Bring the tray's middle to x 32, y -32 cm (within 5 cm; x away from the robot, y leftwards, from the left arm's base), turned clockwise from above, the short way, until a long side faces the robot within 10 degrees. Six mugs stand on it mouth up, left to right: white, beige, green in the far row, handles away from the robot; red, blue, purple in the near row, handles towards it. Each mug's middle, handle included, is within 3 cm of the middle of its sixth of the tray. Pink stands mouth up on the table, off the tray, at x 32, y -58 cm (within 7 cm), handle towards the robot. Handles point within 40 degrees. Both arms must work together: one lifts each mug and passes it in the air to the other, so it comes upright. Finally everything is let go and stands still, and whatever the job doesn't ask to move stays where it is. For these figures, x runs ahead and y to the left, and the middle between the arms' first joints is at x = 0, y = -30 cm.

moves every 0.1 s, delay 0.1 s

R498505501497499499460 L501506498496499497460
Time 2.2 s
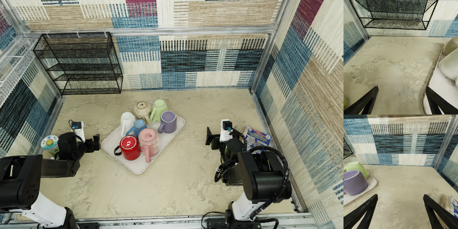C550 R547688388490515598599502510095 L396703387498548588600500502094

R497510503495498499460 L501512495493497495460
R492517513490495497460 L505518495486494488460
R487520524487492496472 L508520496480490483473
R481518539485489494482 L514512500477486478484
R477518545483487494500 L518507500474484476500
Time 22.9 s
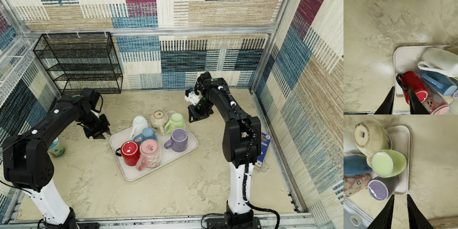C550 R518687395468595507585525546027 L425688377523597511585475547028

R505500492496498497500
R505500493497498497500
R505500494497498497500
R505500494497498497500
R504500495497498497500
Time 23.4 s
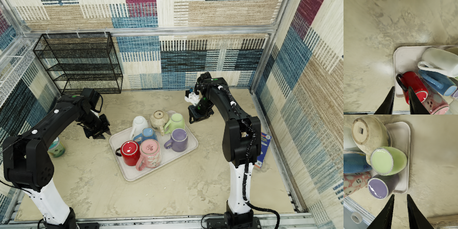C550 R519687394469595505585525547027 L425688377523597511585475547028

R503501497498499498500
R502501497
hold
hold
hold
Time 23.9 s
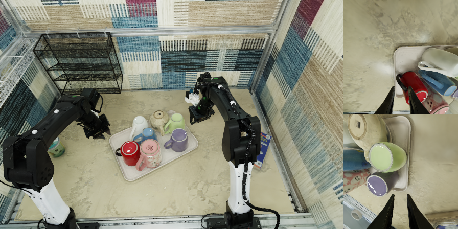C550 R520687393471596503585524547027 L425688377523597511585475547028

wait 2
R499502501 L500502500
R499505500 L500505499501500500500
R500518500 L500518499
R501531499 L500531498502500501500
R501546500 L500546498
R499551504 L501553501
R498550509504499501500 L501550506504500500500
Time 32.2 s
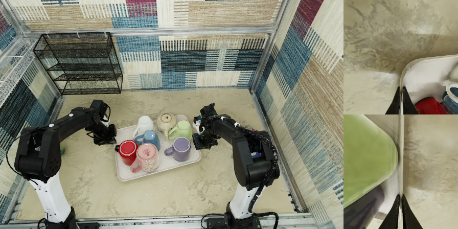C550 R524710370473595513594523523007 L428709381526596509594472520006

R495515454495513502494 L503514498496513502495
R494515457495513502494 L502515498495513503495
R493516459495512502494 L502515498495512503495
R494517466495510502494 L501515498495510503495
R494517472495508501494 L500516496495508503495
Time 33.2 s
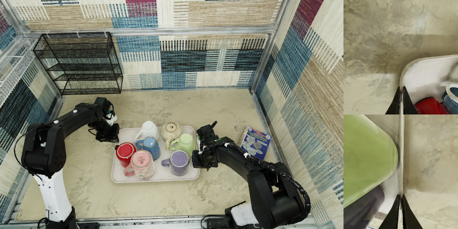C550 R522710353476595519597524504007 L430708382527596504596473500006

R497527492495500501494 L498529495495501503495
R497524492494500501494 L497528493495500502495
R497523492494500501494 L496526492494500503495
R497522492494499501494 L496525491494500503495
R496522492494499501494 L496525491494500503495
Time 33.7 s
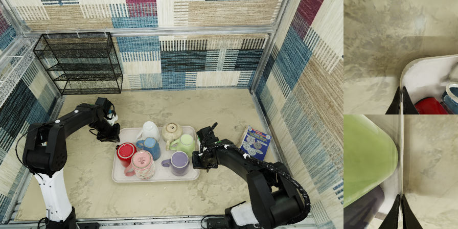C550 R522711353476595521597523504007 L431710383528596505596472499006

R496522492494499501494 L496524491494499503495
R496522492494499501494 L496524490494499503495
R497519492494499501494 L496522490494499503495
R498513493495499501494 L496515491495499503495
R498506497 L497506495497499502495
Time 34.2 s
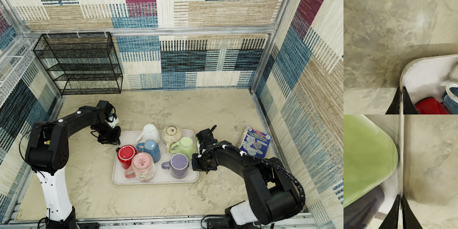C550 R522716351476596517597524503007 L430715382527596501596473501006

R499504498 L498503498
R499504498 L499502498
R499504498 L499502498
R500503498 L499501498
R500503498
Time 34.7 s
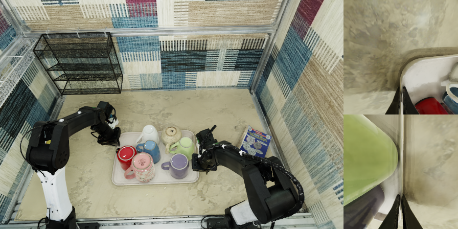C550 R522716351476596517597524503007 L430715381526596500596474502006

R500503498
R500503498
R500503498
R500503498
R500503498
R500503498
R500503498
R501505496500500500494 L499504499501500500495
R503507494501500501494 L498509499503500500495
R504507493 L497511496502500500495
R504508492 L496512493500500500495
R504508492 L496512493
R504508492497499498494 L497512493497501501495
R504508492497499498494 L497512493497501501495
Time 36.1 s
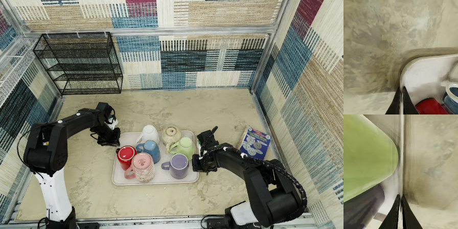C550 R522716351474595519596526503007 L430715381527596504596473502006

R504508492497499498494 L496512492497501501495
R504508492497499498494 L496512492497501501495
R504508492497499498494 L496512493497501501495
R505508491497499498494 L496512492496501501495
R505508491497500498494 L496512491495501501495
R503505494497500498522 L498507493495501501523
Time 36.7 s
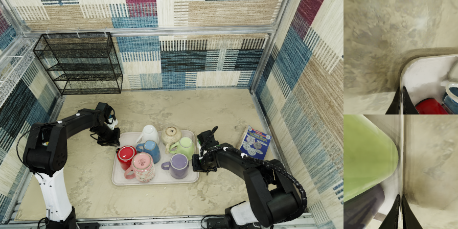C550 R522716351474595519596526503007 L430715381527596504596473502006

R501502498496500498522 L499503495495501501523
R502502496495500497517 L500501497495501502517
R507504487491500495500 L498502497495501503500
R512497475487500493500 L499493491492502501500
R516490465483500492500 L501485484490502500500
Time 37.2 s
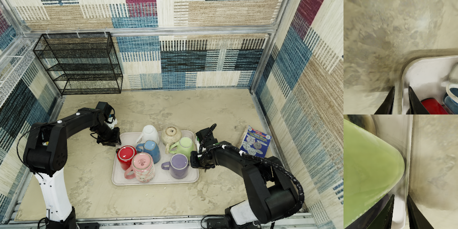C550 R520714355472593523596528505027 L429715381524597503597476503028

R515469466484500492500 L502464484491502499500
R513450469487500494500 L502447486492502499500
R510443477492500495500 L504434495498502498500
R510447480493501496500 L506428502503502496500
R512471475490501495500 L506444501503502496500
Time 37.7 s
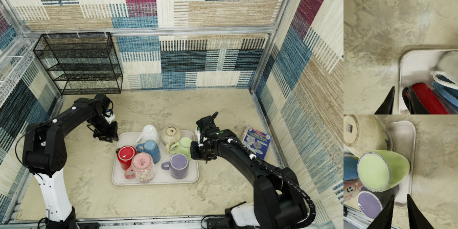C550 R518692358470592526595529507027 L428698382523597501597477504028

R513489474489501494500 L506463498501502496500
R514503471487501494500 L505482494498503497500
R514506472488501494500 L505490493497503497500
R513505475489501494500 L506490495499502497500
R512504477490501495500 L506491497500502497500
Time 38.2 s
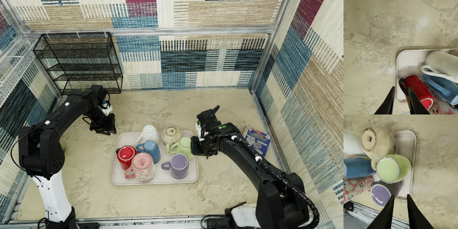C550 R519689357471592524596529506027 L428691382523597502597477503028

R512504478491501495500 L506491498500503497500
R512504478491501495500 L506491498500503497500
R511504479491501495500 L506491499500502497500
R510504482492501496500 L506493499500502497500
R509504485493501496500 L504497498500502497500
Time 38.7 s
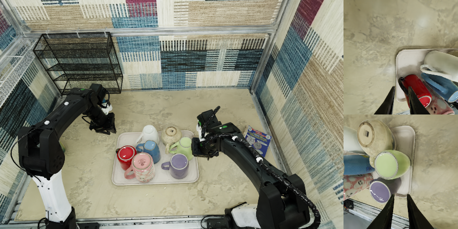C550 R520689354472594521596527505027 L429690382524597502597476503028

R507504489495501497500 L503499498
R505503493497501498500 L502499499
R503501497
R501501499
hold
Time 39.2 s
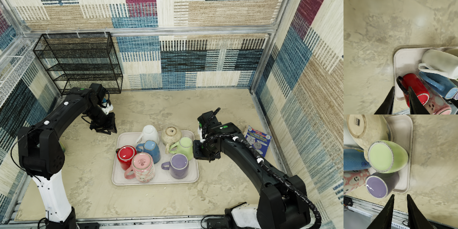C550 R521689351474595517597525504027 L430689382526596502596474502028

hold
hold
hold
L499502500
L499502500
R498498503503496501528 L502501500501503501540
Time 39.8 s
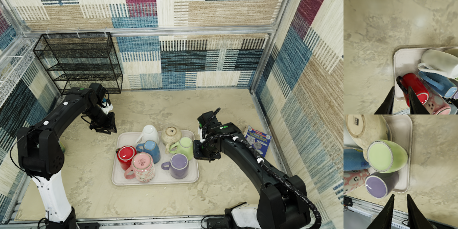C550 R521689351475595517597525504027 L430689382526596502596474502028

R496495506505492501528 L504500499503507501540
R495481514515482503515 L514493492508518501540
R493468522524474504500 L524487485512527501527
R495446529536467503500 L537479472518539501517
R496431533544464502500 L543475464522546501500
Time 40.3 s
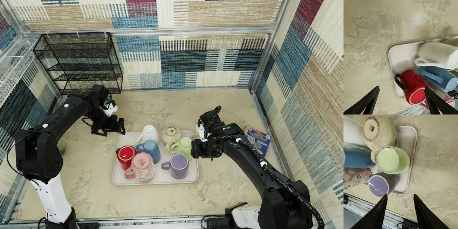C550 R521683355469591528594525524055 L436686376527596503594474478093

R499427528545467499500 L543477455524550501500
R501430522543472497500 L540478454525552501500
R501449514531480496500 L534483453524550501500
R500463510522486497500 L530486454524548500500
R497479508513490499500 L522492459520539500500
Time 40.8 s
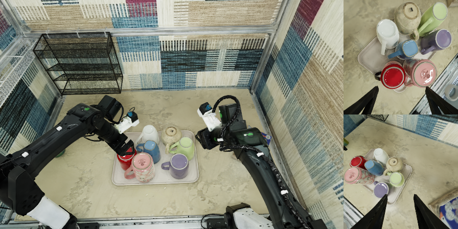C550 R524661362459572556583504555055 L452677352534594510558487419093

R496487506508493500500 L516494466517531500500
R495490505506495500500 L510497483512519500500
R495491504505496501500 L507500494508511500500
R495491504505496501500 L504502503505505500500
R496491505505497501500 L503503506503502501500
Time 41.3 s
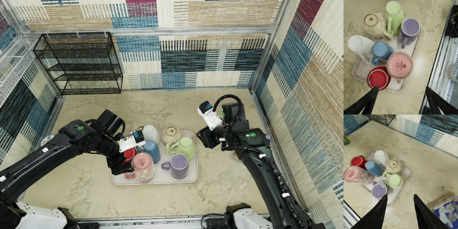C550 R524660363458571557581501558055 L456675341538592511533498406093

R496492504504497501500 L503501506
R497494503503498501500 L503500506
R498496501 L503500506
L504500506
L504500506
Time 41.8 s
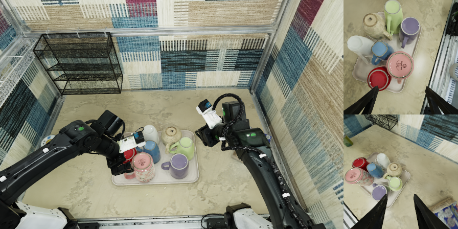C550 R523658364456568559580500560055 L456675342538592512532499405093

L503500505
L503501504
L502500503
L502499502
L501498501
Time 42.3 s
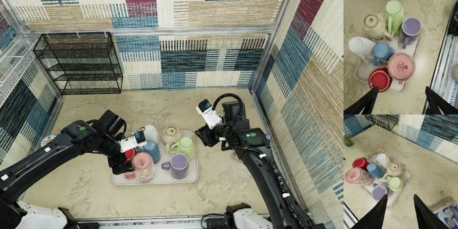C550 R523658364456568559580500561055 L457675343537592513532500405093

hold
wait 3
L502500502501500499500
L505501505502499498500
L510509508503499497500
L514517510503499497500
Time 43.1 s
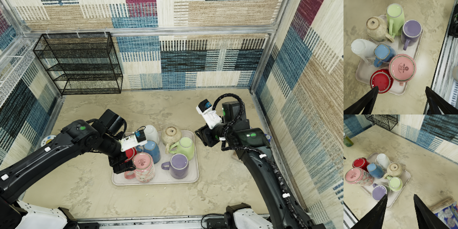C550 R523658364456568559580500561055 L458674344539591515532502405093

L516531510
L516542508
L516546507
L517546507
L514542505499498500500
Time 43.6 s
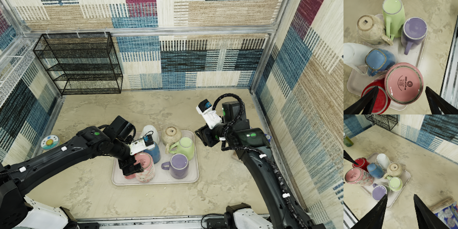C550 R523658364456568559580500561055 L464688346539591515531502405093

L511539502498498501500
L505530500498498501500
L501522498
L499514498
L498510498
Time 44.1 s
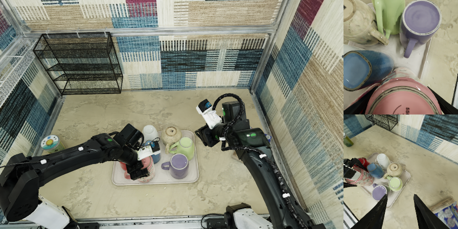C550 R523658364456568559580500561055 L468698347539591514531502405093

L497509497498498501460
L496510496497498502460
L494510496497498503460
L494510496498498503460
L494510496498498503460
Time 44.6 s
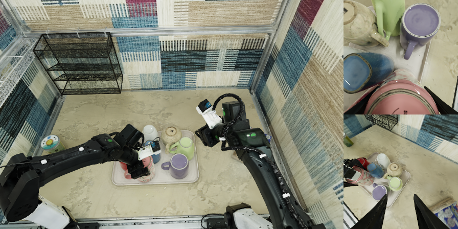C550 R523658364456568559580500561055 L469697347540591514531501405086

L495510496497499502490
L495509496497499502490
L493510494496499503490
L491510493496499504490
L487503488493499506490
L482496483491499509490
L482472482491499509490
L482449483491499508490
L497426492495496499490
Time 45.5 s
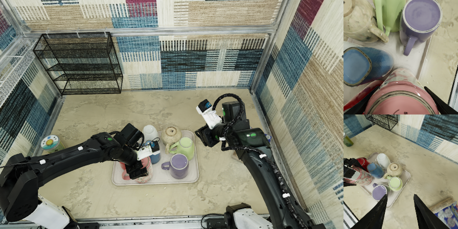C550 R523658364456568558580500561055 L465694345532594510532499405086

R500500501 L510412501499493491490
R497496503499503507500 L529412516500483477490
R494491505498506513500 L541417524498474466490
R487483508495512528500 L547431527489466456490
R481474510493517541500 L551437531484462449490
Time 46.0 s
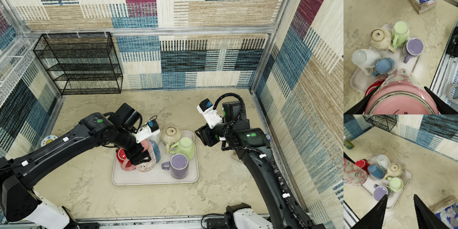C550 R522656364454566559583508556055 L473671350546588515552487416086

R478469509488519552500 L550433535479462443490
R477468506484519560500 L549430536477465440490
R478467503479516563500 L543425531475471439490
R478465499476512564500 L539418527475477437490
R479463494474507563500 L531414519474484438490
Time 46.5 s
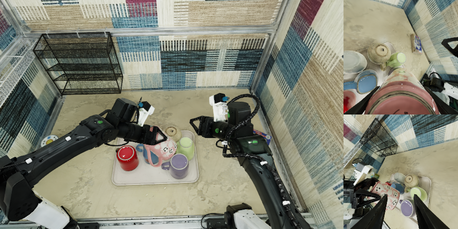C550 R516646366435541564568568527055 L485664361576561523565433463086

R480463489472502562500 L523410512475490438490
R483468484471498556500 L513414503476496443490
R485470482471494551500 L506418496479501447490
R489478484476493540500 L500428490486504456490
R492486485481493530500 L496435488493506464490
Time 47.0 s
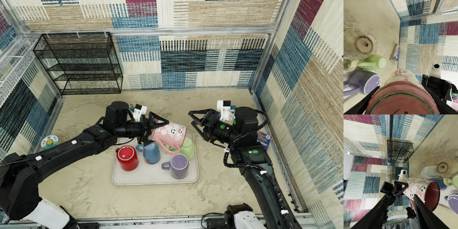C550 R511636361419513557512599493055 L490660364593529522526404514086

R495492490488495519500 L496438489502506473490
R497496493494496512500 L496439491508506479490
R498498497497498506500 L497439493513505483490
R499500499499498504500 L497441493515505485490
L497445493516504487490
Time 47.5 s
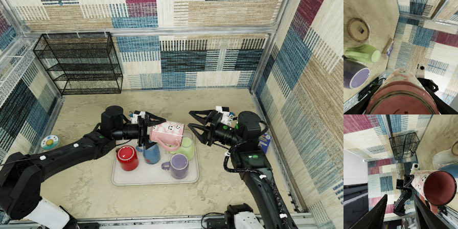C550 R510634359416507554496598482055 L489659363596519519514404526086

L497446493516504487490
L497447494516504488490
R499502500 L497446494517504488490
L497449495516503489490
L499457497514502490490
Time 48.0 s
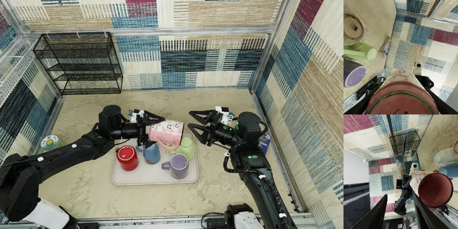C550 R510634359415505553495598483055 L488653362598513518509403521086

L501470500510501493490
L502483503507500496490
L501492504503499498490
L501498504
L500502504
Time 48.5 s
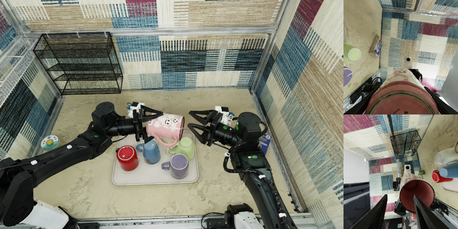C550 R510634359415505553495598483055 L489645361599505516503401511086

L500503503
L500503503
L501504503
L501504503
L500504503
L500504502
L501504502
L501505502
L501504501
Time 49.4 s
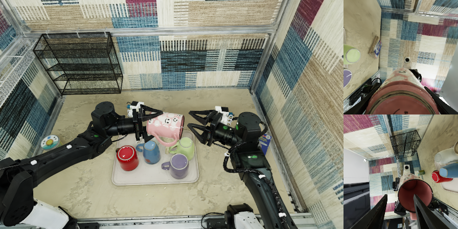C550 R510634359415505553495598483055 L489644362598505517503401511086

L500504501
L500502500
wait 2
R500501504500503499500
R499500507501505498500
R489498509501505498500
R478494509503503498500
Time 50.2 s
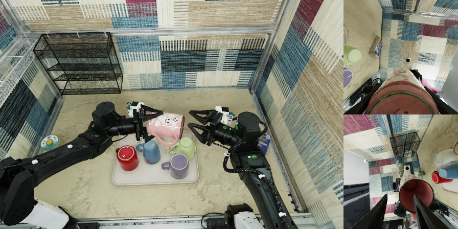C550 R509635360416506555495598482055 L489645362598505518503401512086

R470493506503500498500
R469489505504499499500
R479484503506500500500
R488481503507500501500
R496480503507502501500
